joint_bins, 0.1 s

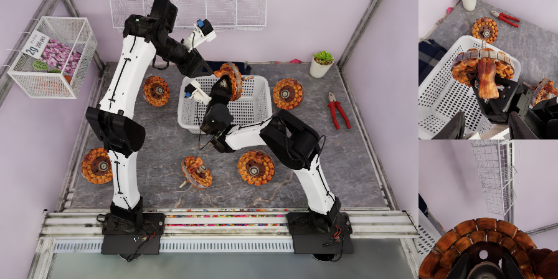R joints 53 126 74 74 67 -96, 426 1 230, 95 -27 14, -20 -19 96, 31. L joints -18 117 138 -81 38 34, 396 64 322, 17 -71 -68, -91 -38 17, 44. Camera -189 42 872, 51 1 -86, 0 -100 -2

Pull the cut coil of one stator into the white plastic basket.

128 127 127 127 127 129 1 125 128 124 133 126 124 125
